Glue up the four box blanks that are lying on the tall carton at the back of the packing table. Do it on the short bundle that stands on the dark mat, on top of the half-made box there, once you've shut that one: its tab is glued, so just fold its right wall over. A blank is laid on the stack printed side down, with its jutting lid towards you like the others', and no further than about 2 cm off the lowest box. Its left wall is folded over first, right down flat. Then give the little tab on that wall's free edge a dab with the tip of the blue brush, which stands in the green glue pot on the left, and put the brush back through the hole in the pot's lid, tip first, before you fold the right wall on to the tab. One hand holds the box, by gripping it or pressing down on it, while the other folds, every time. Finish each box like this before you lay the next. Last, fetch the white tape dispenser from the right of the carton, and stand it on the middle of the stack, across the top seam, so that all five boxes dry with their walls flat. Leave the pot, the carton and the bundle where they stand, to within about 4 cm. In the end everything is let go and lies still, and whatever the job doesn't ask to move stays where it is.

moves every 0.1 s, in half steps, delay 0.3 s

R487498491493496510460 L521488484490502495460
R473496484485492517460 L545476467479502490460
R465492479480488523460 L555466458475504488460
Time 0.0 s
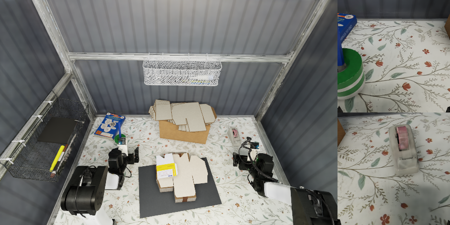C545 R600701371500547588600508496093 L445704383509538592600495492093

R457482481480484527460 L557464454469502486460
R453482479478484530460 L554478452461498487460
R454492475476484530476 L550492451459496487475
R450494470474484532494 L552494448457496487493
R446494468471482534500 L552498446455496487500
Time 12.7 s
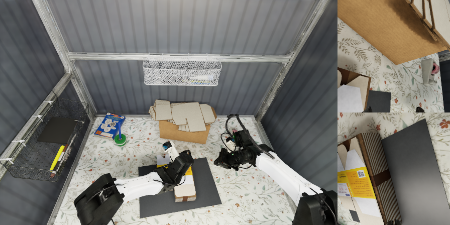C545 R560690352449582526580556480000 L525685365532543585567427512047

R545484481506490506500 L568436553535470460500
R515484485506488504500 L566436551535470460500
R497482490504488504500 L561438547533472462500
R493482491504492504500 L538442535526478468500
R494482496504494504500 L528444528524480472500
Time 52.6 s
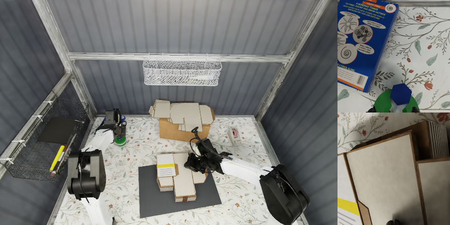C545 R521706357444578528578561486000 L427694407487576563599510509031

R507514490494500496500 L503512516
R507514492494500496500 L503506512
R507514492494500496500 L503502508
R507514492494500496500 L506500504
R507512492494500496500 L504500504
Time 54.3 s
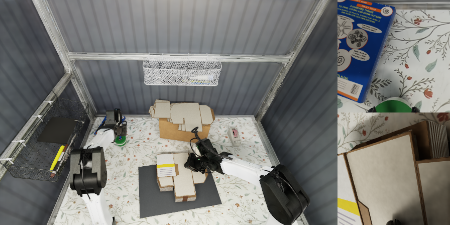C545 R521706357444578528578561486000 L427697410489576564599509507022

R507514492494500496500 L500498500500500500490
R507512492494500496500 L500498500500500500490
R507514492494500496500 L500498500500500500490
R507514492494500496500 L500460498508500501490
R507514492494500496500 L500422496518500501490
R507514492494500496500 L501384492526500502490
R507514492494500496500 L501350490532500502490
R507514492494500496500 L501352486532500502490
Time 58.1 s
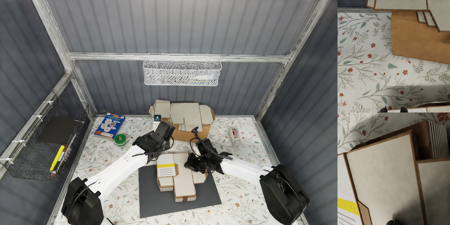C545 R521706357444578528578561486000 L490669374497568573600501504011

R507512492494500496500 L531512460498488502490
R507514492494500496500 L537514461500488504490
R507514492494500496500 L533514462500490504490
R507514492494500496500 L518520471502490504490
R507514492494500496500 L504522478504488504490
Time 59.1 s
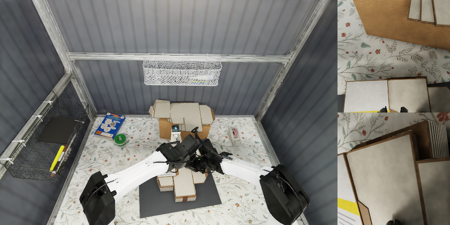C545 R521706357444578528578561486000 L509674362499571571600497504011

R507512492494500496500 L495524490506494506490
R507514492494500496500 L495524490506494506490
R507512492494500496500 L491520491506494506490
R507514492494500496500 L488516493504494506490
R507514492494500496500 L486512495504494506490
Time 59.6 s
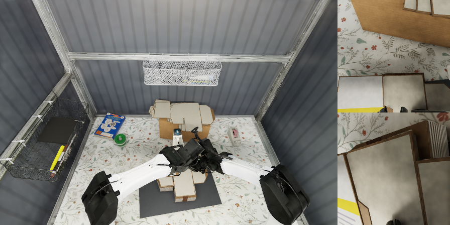C545 R521706357444578528578561486000 L511677361499570571600496505011

R507514492494500496500 L486512495503494508490
R507514492494500496500 L484512495503494508490
R507514492494500496500 L484512495503494508490
R507512492494500496500 L486510495503496508490
R507514490494500496500 L490504497502496504490
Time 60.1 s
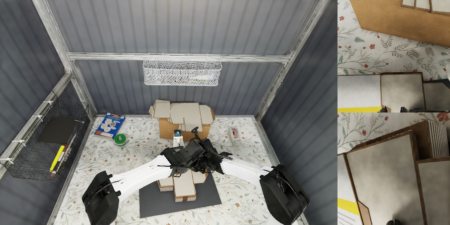C545 R521706357444578528578561486000 L512678361499570571600496506011

R507514492494500496500 L494500498
R507514492494500496500 L496500498
R507514492494500496500
R507512492494500496500
R507514492494500496500
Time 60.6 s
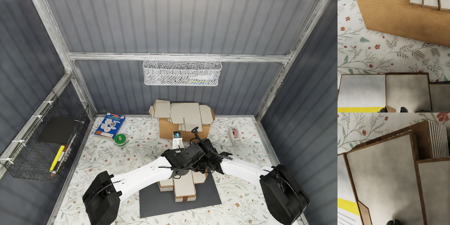C545 R521706357444578528578561486000 L510679360495569573600498508011

R507514492494500496500
R507514492494500496500 L502510498498502504490
R507514492494500496500 L504516498498502506490
R507514492494500496500 L506522498496502506490
R507512492494500496500 L506518498496500506490
R507514492494500496500 L504516500
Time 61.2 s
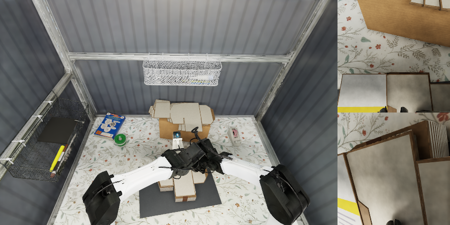C545 R521706357444578528578561486000 L510679360495569572600499508011

R507514492494500496500 L504512502498500504490
R507514492494500496500 L504512504
R507514492494500496500 L504514504498500504490
R507514492494500496500 L504514504
R507514492494500496500 L504514504
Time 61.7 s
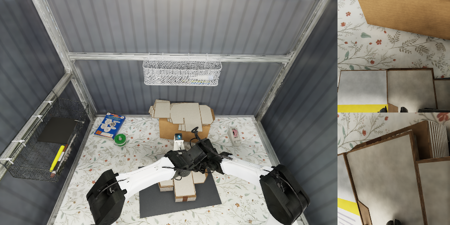C545 R521706357444578528578561486000 L510683360493570571600502508011

R507514492494500496500 L504514504
R507512492494500496500 L506514504
R507514492494500496500 L504514502
R507514492494500496500 L504514502
R507514492494500496500 L504514500
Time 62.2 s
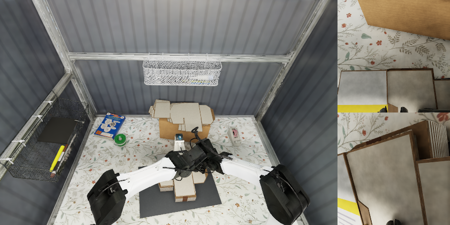C545 R521706357444578528578561486000 L511683360492570571600503508011

R507512492494500496500 L504514502
R507512492494500496500 L498478498501502492490
R507514492494500496500 L494442494507502482490
R507512492494500496500 L474418502512502479490
R507514492494500496500 L453396511516502475490
R507512492494500496500 L434408529516500479490
R507514492494500496500 L427434541513502485490
R507514492494500496500 L427464545509504493490
R507514492494500496500 L449476534506508496490
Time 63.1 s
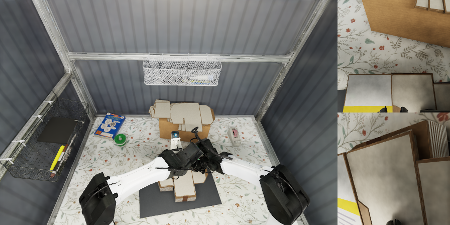C545 R521706357444578528578561486000 L504673361495566575599496510011

R507512492494500496500 L455470535508510495490
R507514492494500496500 L453460537511512493490
R507514492494500496500 L439458544511510493490
R507514492494500496500 L453456537513510493490
R507514492494500496500 L459458537513512493490
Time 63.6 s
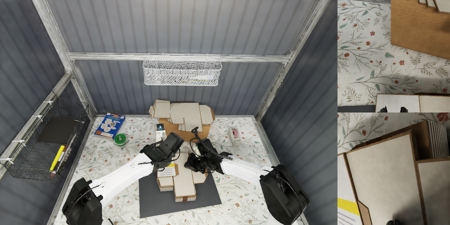C545 R521706357444578528578561486000 L490674369493567574599498512011

R507514492494500496500 L457460537512512495490
R507514492494500496500 L443458544514510495490
R507514492494500496500 L453456537515510493490
R507514492494500496500 L457454537517512493490
R507512492494500496500 L457452541517512493491
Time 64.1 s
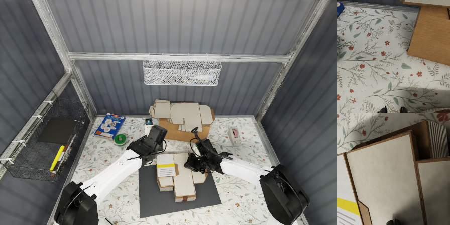C545 R521706357444578528578561486000 L475673377491567574599500513011

R507512492494500496500 L444452548516512495490
R507514492494500496500 L457452539516510495490
R507512492494500496500 L461452541518512497490
R507514492494500496500 L459452545518514497491
R507514492494500496500 L446452554518512497490
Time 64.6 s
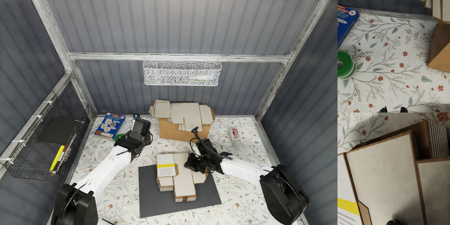C545 R521706357444578528578561486000 L461672383489566574599500514011

R507514492494500496500 L456454549518510497490
R507514492494500496500 L462452551518512497490
R507514492494500496500 L460444555520514497490
R507514492494500496500 L445440564522512500490
R507514492494500496500 L456440557522510500490
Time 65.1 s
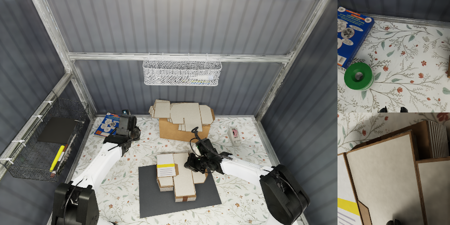C545 R521706357444578528578561486000 L450673389489566574599501514011

R507514492494500496500 L460448555522512500490
R507514492494500496500 L458450557522514500491
R507514492494500496500 L450452558522512502490
R507514492494500496500 L456450555522512502490
R507514492494500496500 L475456546522512502490
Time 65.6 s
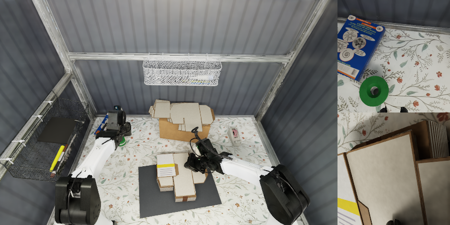C545 R521706357444578528578561486000 L438673397489565575599501513011

R507512492494500496500 L487460541522514500490
R507514492494500496500 L489466537522512500490
R507514492494500496500 L489466535522510500490
R507512492494500496500 L492466531522508500490
R507514492494500496500 L494468528520508499490
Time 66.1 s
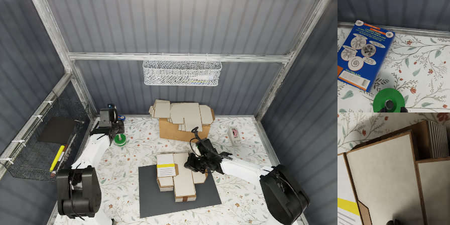C545 R521706357444578528578561486000 L429676402489565575599502513011

R507512492494500496500 L494470526518508499490
R507514492494500496500 L492476524516508501490
R507514492494500496500 L492478522516508501490
R507514492494500496500 L495476520516508501490
R507512492494500496500 L499472518516508499490
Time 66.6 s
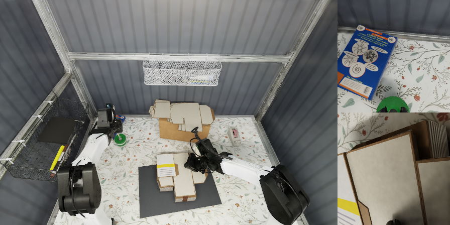C545 R521706357444578528578561486000 L427677404489563577599501513011

R507512492494500496500 L503468516516508499490
R507514492494500496500 L505468514514508499490
R507514492494500496500 L503468512514508499490
R507514492494500496500 L503468512514508499490
R507514492494500496500 L503470512512506501490
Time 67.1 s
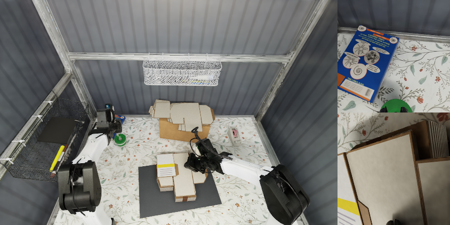C545 R521706357444578528578561486000 L425678405490562577599501512011

R507514492494500496500 L503476508510504501490
R507514492494500496500 L504482504508502501490
R507512492494500496500 L502486500
R507514492494500496500 L500490498
R507514492494500496500 L500490496
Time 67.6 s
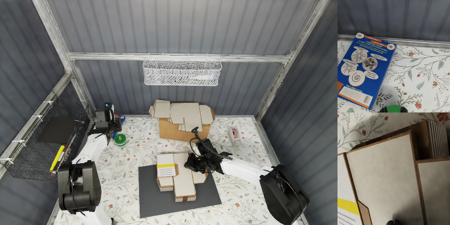C545 R521706357444578528578561486000 L426675407492558581600501509011

R507514492494500496500 L500490496
R507514492494500496500 L500490496
R507514492494500496500 L500492498
R507514492494500496500
R507512492494500496500
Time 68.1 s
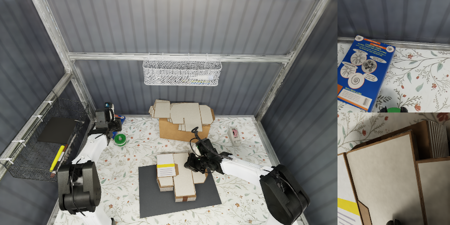C545 R521706357444578528578561486000 L426675407492557581600500509011

R507512492494500496500
R507514492494500496500
R507514492494500496500 L500526502492500499490
R507514492494500496500 L500550506488500499490
R507514492494500496500 L499574508482500499490
R507514492494500496500 L499592508478500496490
R507514492494500496500 L499584508480500497490
R507514492494500496500 L500574504482500497490
R507514492494500496500 L500566502484500499490
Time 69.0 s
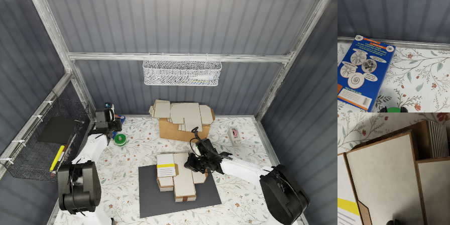C545 R521706357444578528578561486000 L426679408493560580600500509011

R507514492494500496500 L500566502484500499490
R507514492494500496500 L500560502486500499490
R507514492494500496500 L500556502486500499490
R507512492494500496500 L500550500488500499490
R507514492494500496500 L500552500486500497490
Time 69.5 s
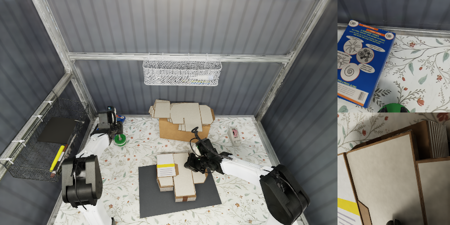C545 R521706357444578528578561486000 L426687408493565576600500509011

R507514492494500496500 L500554500486500497490
R507512492494500496500 L500554500486500499490
R507514492494500496500 L500552500486500499490
R507514492494500496500 L500546500488500499490
R507514492494500496500 L500540500490500499490
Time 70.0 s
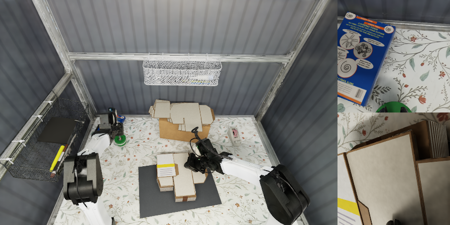C545 R521706357444578528578561486000 L426690408493567574600500509011

R507514492494500496500 L500536500490500499490
R507514492494500496500 L500534500492500499490
R507512492494500496500 L500534500492500499490
R507514492494500496500 L500534500492500499490
R507514492494500496500 L500534500492500499490
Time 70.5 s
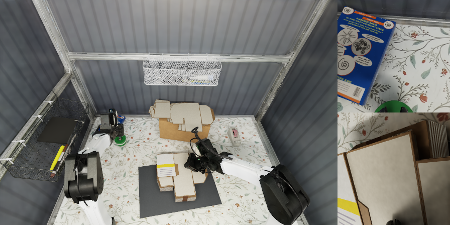C545 R521706357444578528578561486000 L426692408493568573600500509011

R507514492494500496500 L500528500492500499491
R507514492494500496500 L500516500
R507514492494500496500
R507514492494500496500
R507512492494500496500
R507514492494500496500 L500498500498500500530
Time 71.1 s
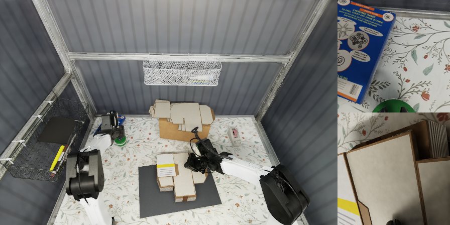C545 R521706357444578528578561486000 L426696408494571571600500509011

R507514492494500496500 L500500500498500500531
R507514492494500496500 L500498500500500500523
R507514492494500496500
R507514492494500496500
R507514492494500496500
R507514492494500496500
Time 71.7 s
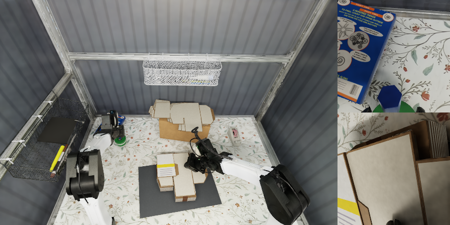C545 R521706357444578528578561486000 L426696408494571570600500509040

R507512492494500496500 L502476472
R507512492494500496500 L506450446
R507514492494500496500 L527444428498502496500
R507514492494500496500 L546436423498504494500
R507514492494500496500 L555452434497504492500
R507514492494500496500 L571482435491504487500
R507514492494500496500 L575500433485502485500
R507514492494500496500 L577504431485502483500
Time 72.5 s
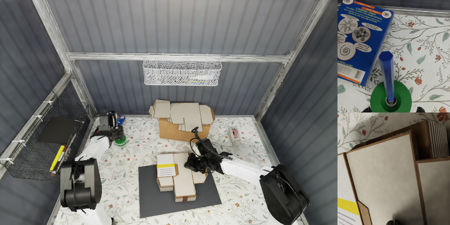C545 R521706357444578528578561486000 L430687399496571571600499507040

R507514492494500496500 L554498448491498487500
R507514492494500496500 L552496450491498487460
R507514492494500496500 L558498446491498485460
R507514492494500496500 L571500439489500485483
R507512492494500496500 L554498450493498487500
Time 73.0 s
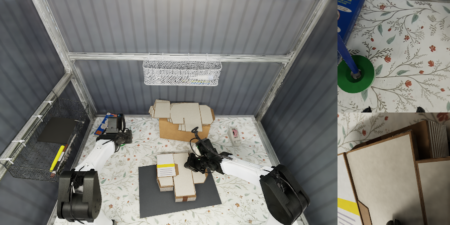C545 R521706357444578528578561486000 L444687390503576565600493503018

R507514492494500496500 L550498451493498487500
R507514492494500496500 L552500448491496487500
R507514492494500496500 L567504439489498485500
R507514492494500496500 L552500452493498487500
R507514492494500496500 L548500451491496487500
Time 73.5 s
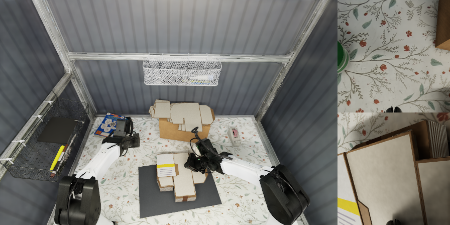C545 R521706357444578528578561486000 L456687383511579561599486501000

R507514492494500496500 L550502449491496487500
R507514492494500496500 L564504441489498485500
R507514492494500496500 L550502449491498489500
R507514492494500496500 L546500451491496489500
R507514492494500496500 L550502449491496487500
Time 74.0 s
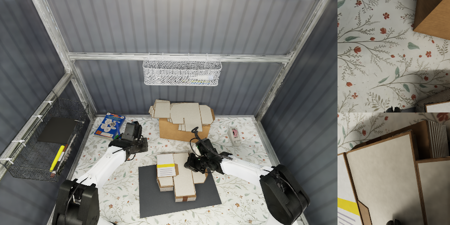C545 R521706357444578528578561486000 L470688374518581556598479499000

R507514492494500496500 L562502442489498487500
R507512492494500496500 L546502453493498489500
R507512492494500496500 L541506455491496489500
R507514492494500496500 L546512451491496487500
R507512492494500496500 L560514444489496485500
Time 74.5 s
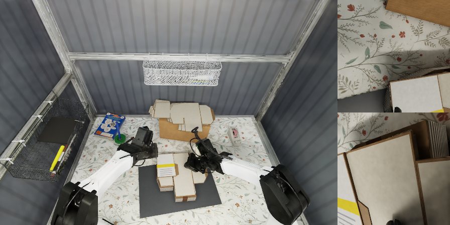C545 R521706357444578528578561486000 L483689366526582550596472496000

R507512492494500496500 L545510455493496487500
R507514492494500496500 L533524466493496487500
R507514492494500496500 L522542474493496485500
R507514492494500496500 L524554474493498485500
R507514492494500496500 L526542478495500486500
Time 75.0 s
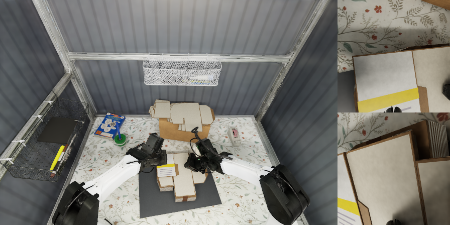C545 R521706357444578528578561486000 L493692358530584545594467497000

R507512492494500496500 L521536484499500488500
R507514492494500496500 L513532487501498490500
R507514492494500496500 L505532486500498494500
R507512492494500496500 L505522490
R507514492494500496500 L503518492
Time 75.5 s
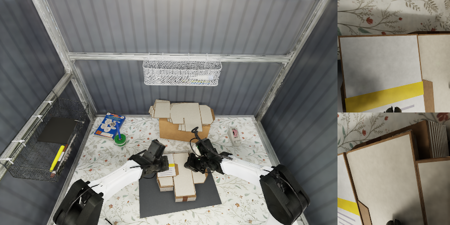C545 R521706357444578528578561486000 L495701354534584542593463499000

R507514492494500496500 L501518490
R507514492494500496500 L497524488
R507514492494500496500 L497522488
R507514492494500496500 L499520488
R507514492494500496500 L495524486
